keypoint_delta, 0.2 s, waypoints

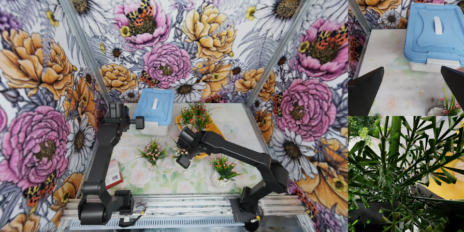R 84 708 367, -24 91 34, 58 -14 80, 10. L -224 606 486, -2 66 75, 100 0 2, 86. Camera 882, 2 76 65, 100 -2 0

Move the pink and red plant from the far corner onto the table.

R491540482503498503490501489 L500500500500500500500500500
